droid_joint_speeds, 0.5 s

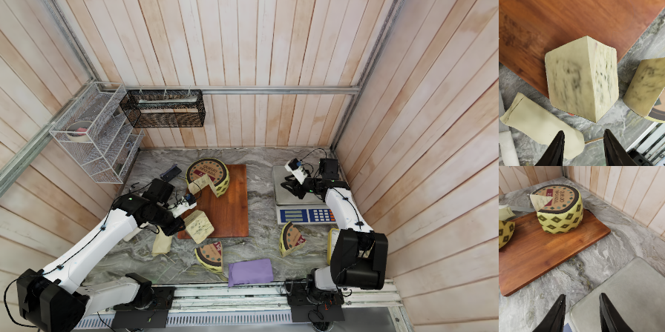R joints -8 83 60 -28 -50 -44, 367 -225 197, 50 71 -50, 82 -58 -1, 31. L joints -23 69 59 -63 8 26, 218 186 148, 20 -25 -95, -76 -65 1, 41. Camera -114 -66 890, 63 -2 -77, -2 -100 0

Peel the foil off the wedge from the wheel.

[0.00, 0.00, 0.00, 0.00, 0.00, 0.00, 0.68, 0.13, -0.18, -0.15, 0.05, 0.10, 0.06, 0.54]
